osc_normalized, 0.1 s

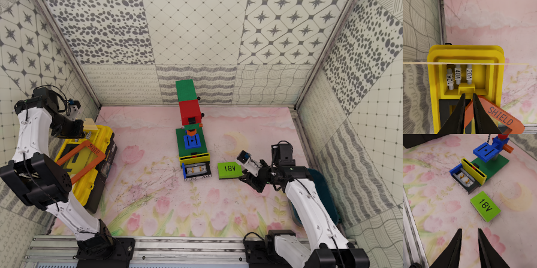R 234 -202 153, 35 57 -74, 85 -52 0, 29. L 372 454 211, 30 0 -95, 0 -100 0, 14. Camera -120 -50 883, 60 2 -80, 2 -100 0

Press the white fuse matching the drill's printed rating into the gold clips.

[-0.002, -0.003, -0.003, -0.004, 0.003, -0.003, 0.40, 0.015, 0.000, -0.002, 0.008, 0.006, 0.002, 0.58]
